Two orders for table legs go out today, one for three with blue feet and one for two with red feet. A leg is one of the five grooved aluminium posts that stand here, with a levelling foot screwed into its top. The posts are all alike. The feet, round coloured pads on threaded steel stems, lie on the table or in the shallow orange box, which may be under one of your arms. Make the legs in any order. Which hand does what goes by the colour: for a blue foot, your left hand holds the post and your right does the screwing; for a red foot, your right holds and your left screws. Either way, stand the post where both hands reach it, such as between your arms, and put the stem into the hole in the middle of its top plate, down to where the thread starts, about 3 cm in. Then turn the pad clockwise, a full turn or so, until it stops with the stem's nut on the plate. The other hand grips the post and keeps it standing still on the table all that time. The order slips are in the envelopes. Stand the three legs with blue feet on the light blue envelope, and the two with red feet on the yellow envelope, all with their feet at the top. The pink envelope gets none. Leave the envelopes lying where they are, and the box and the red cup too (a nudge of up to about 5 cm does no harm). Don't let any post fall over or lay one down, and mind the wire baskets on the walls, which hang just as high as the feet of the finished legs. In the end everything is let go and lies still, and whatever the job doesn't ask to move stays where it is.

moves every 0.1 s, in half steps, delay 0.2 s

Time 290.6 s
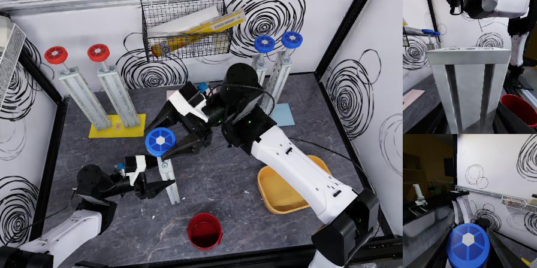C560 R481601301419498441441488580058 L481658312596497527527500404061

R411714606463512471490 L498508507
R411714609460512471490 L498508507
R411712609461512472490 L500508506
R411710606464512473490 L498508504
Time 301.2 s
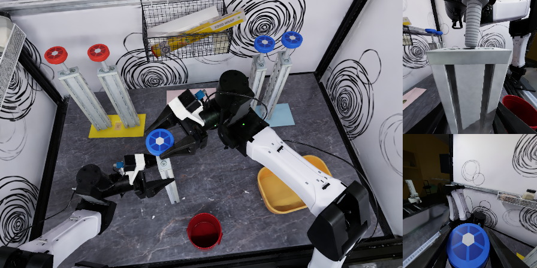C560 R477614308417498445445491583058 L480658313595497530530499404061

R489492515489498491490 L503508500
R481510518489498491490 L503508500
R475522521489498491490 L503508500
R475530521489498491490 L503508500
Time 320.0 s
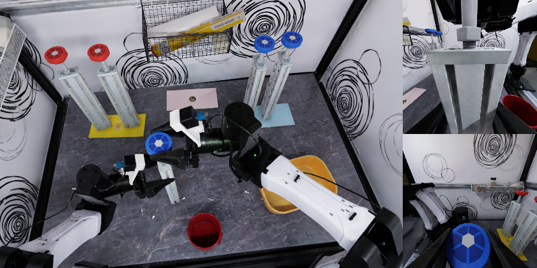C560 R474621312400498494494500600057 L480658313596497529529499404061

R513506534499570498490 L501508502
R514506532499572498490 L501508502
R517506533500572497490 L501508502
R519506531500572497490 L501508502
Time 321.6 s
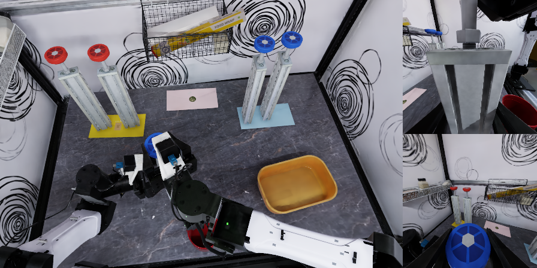C560 R475621315453498588588503547057 L480658313596497529529500404061

R536506509498570494490 L503508500
R538506505496570495490 L504508499
R529506504496564495490 L504508499
R523506502496558495490 L504508499
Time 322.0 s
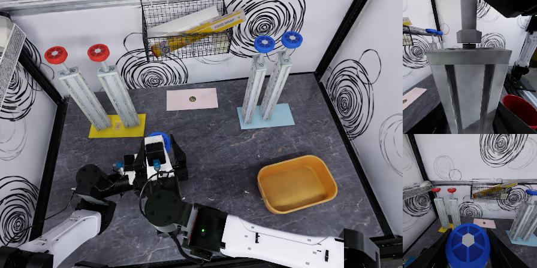C560 R476621316481499598598503519057 L480658313595497530530499405061

R516506500499552496490 L504508499
R514506498499536496490 L504508499
R514506498500522497490 L504508499
R512506498500512497490 L504508499
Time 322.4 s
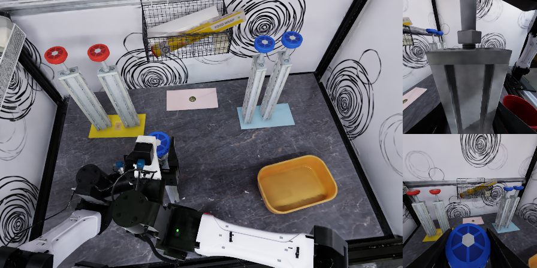C560 R477621316507500600600502493057 L480658314595497530530499405061

R509506498500510497490 L504508499
R509506498500510497490 L504508499
R509506498499508498490 L504508499
R509506498499508498490 L504508499
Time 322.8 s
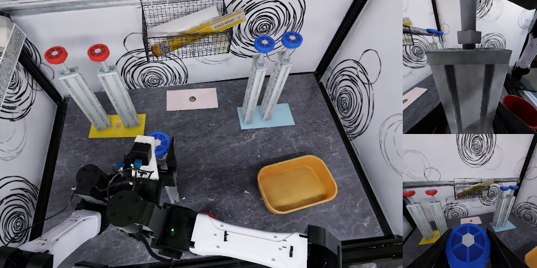C560 R477621316510499599599502490057 L480658314595497530530499405061

R509506498499508496490 L504508499
R509506498499506496490 L504508499
R507506499499506496490 L504508499
R508504501500506497490 L504508499
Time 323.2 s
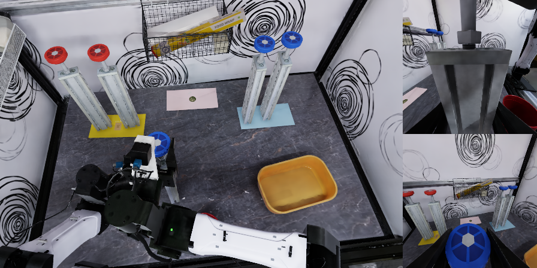C560 R477621316511500599599502489057 L480658314595497530530499405061

R507490499 L504508499
R507478499 L504508499
R507478499499504496523 L504508499
R507480499499502496523 L504508499
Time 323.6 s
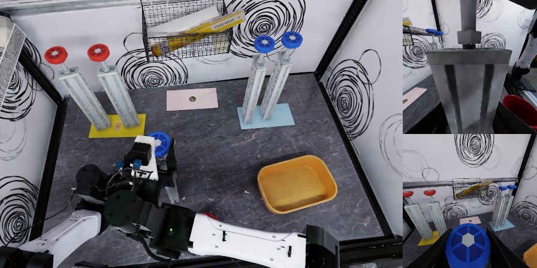C560 R477621316513500599599502487057 L480658314595497530530499405061

R504478499500498500518 L504508499
R496476501502492509500 L504508499
R493472501502490514500 L504508499
R490472501503490516500 L504508499
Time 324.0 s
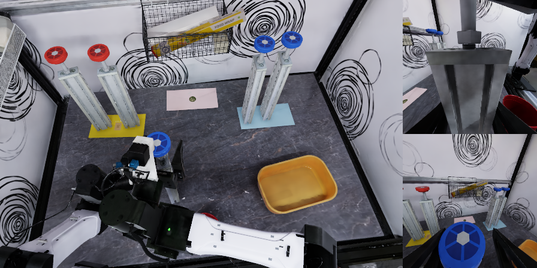C560 R479622316518500598598494482079 L480658314595497530530499405061

R476474499502472514500 L504508499
R466476497502458514500 L504508499
R471478496502446512513 L504506499
R482476491502442509513 L504508499
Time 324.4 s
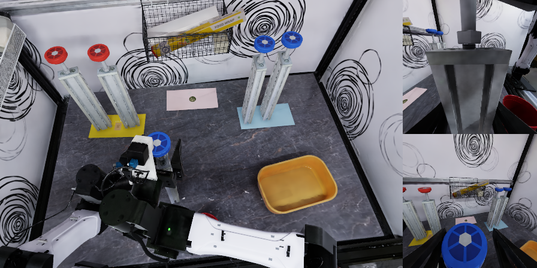C560 R477622316514500599599496486079 L480658314595497530530499405061

R488468489502438512508 L504506499
R487466488503436513500 L504506499
R487470490503436513500 L504506499
R485474489503436510500 L504506499
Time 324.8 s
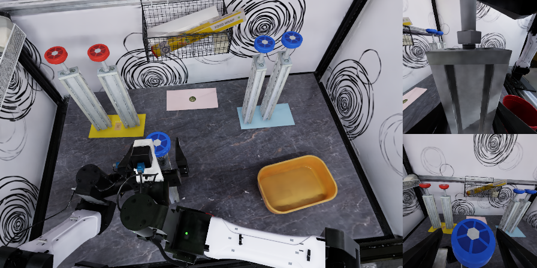C560 R475623315488501599599495512091 L480658314595497530530499405061

R486474486503436510500 L504506499
R486474483503434510500 L504506499
R488472479503434510500 L504506499
R488472476503434510500 L504506499
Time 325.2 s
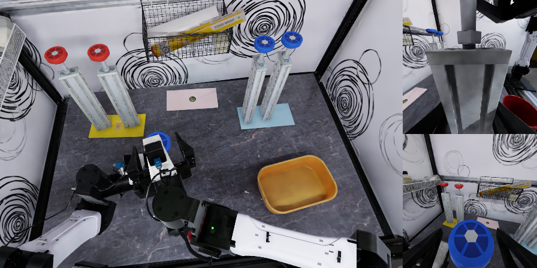C560 R475623315461503592592497539091 L480658314595497530530499405061

R487472472505432509500 L504506499
R488474471505432509500 L504506499
R489474468505430509500 L504506499
R489474465506430510500 L504506499
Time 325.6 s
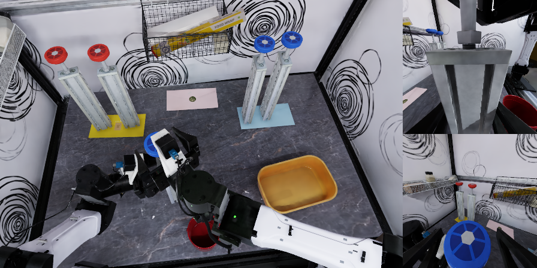C560 R475623316441503580580498559091 L480658314595497530530499405061

R491474461506430510500 L504506499
R492474457506430510500 L504506499
R495470454506430510500 L504506499
R497468453508430509500 L504506499
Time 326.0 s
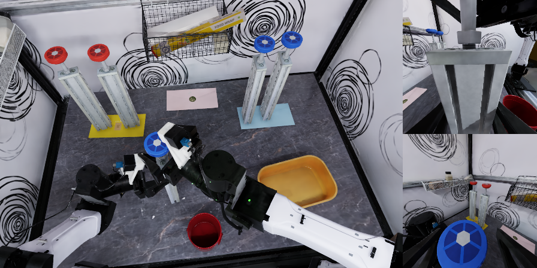C560 R474624316419504558558500582091 L480658314595497530530499405061

R500470453508428509500 L504506499
R498472454508428509500 L504506499
R497472459508428509500 L504506499
R497474459508430509500 L504506499
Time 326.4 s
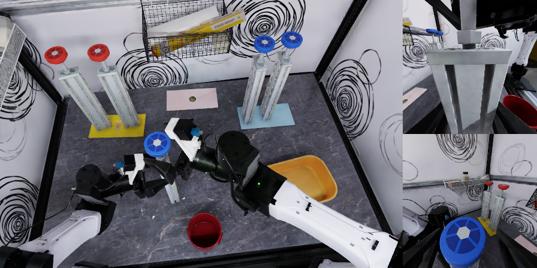C560 R475624315405504532533502595091 L480658314595497530530499405061

R499476459508430509500 L504506499
R502476459509430508500 L504506499
R506476461509430508500 L504506499
R510478463509432508500 L504506499
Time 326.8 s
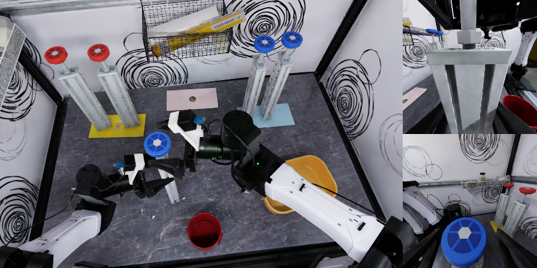C560 R474624314400502504504503600091 L480658314595497530530499405061

R514482464508432506500 L504506499
R516486466507432505500 L504506499
R512488474505438503500 L504506499
R512492480503444503500 L504506499
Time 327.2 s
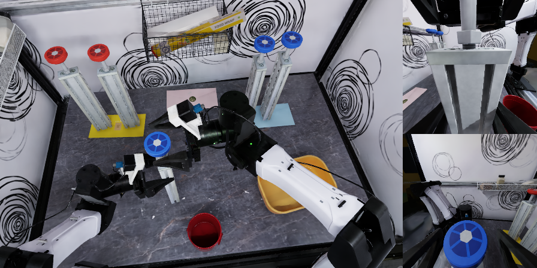C560 R474622312402500478478502597091 L480658314595497530530499405061

R510496487501450502500 L504506499
R511498488500464500500 L504506499
R514496488502476499500 L504506499
R515492487503486500500 L504506499
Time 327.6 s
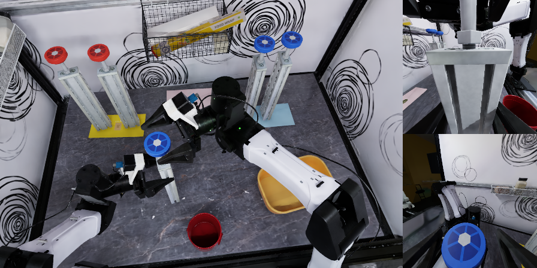C560 R473622312413499451451500587091 L480658314595497530530499405061

R512488490503490500500 L504506499
R509492495501494502500 L504506499
R507496496 L504506499
R506498498 L504506499
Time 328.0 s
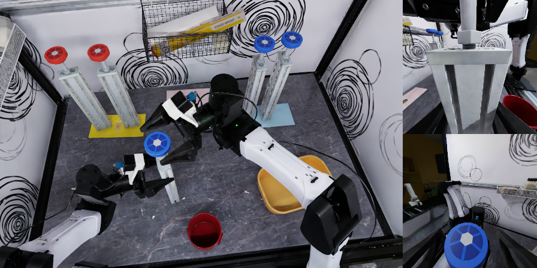C560 R474621311416499445446499584091 L480658314595497530530499405061

R503502500 L504506499
R501506502 L504506499
R498510501 L504506499
R498510501 L504506499
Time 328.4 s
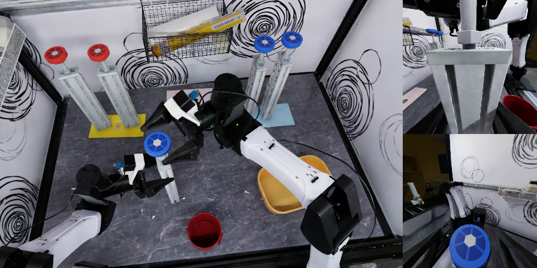C560 R475619310417499444444497583091 L480658314595497530530499405061

R498510501 L504506499
R498506501 L504506499
L504506499
L504506499
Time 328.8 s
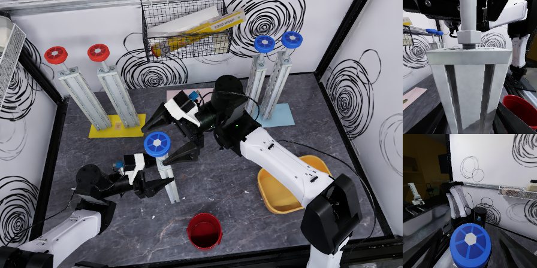C560 R475620310417499444444498583091 L480658314595497530530499405061

L504506499
L504506499
R498500501500500500460 L504506499
R498500501500500500460 L504506499
R498500501500500500465 L504506499
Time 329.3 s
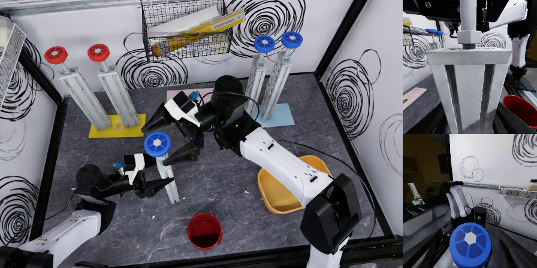C560 R475621310417499444444499583091 L480658314595497530530499405061

R502500499502500499481 L504506499
R502500499502498499482 L504506499
R502500499499498498482 L504506499
R496500508500516500490 L504506499
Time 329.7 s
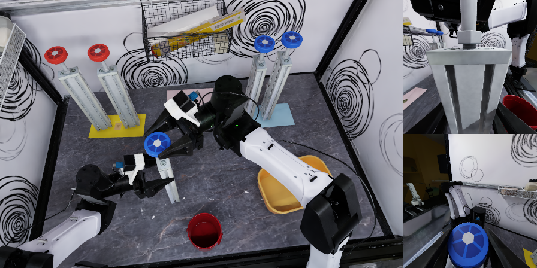C560 R475621311417498444444499583058 L480658314595497530530499405061

R490500519500532500490 L504506499
R491500521500548500490 L504506499
R492500522498558501490 L504506499
R495500525498566501490 L504506499
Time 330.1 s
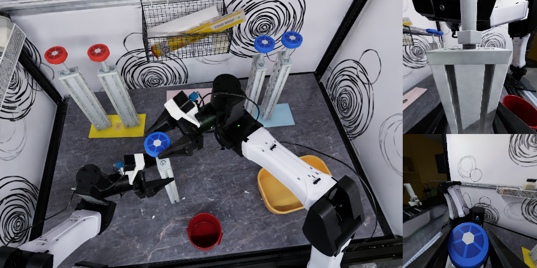C560 R475621311414499448448499586058 L480658314595497530530499405061

R497500524498566501490 L504506499
R498500525499566498490 L504506499
R501500526499566498490 L504506499
R502500527499566498490 L504506499
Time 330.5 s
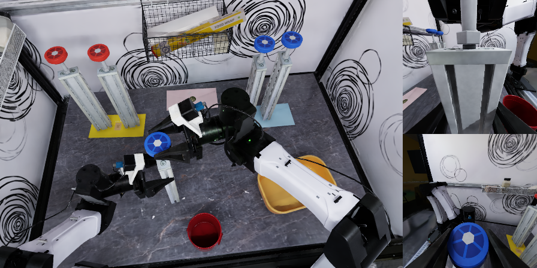C560 R474621312404498473473499596058 L480658314595497530530499405061

R507500530500568500490 L504506499
R509498532500568500490 L504506499
R510498531500570500490 L504506499
R512500529500570500490 L504506499
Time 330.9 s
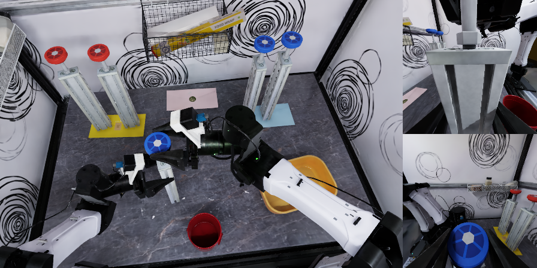C560 R474621312400498497497500600058 L480658314595497530530499405061

R514498530500572500490 L504506499
R516498528500572500490 L504506499
R519500529500572500490 L504506499
R520498527500570500490 L504506499
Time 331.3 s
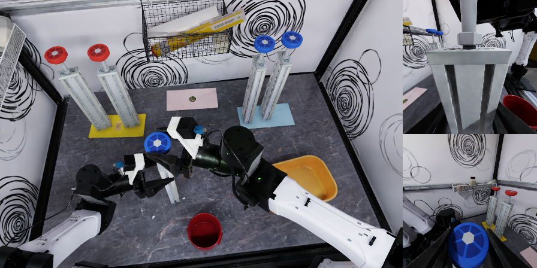C560 R474621313404499529529501596058 L480658314595497530530499405061

R522498526500570500490 L506506498
R525500523500570500490 L506506498
R528500521500570500490 L506506498
R528500521500570500490 L506506498
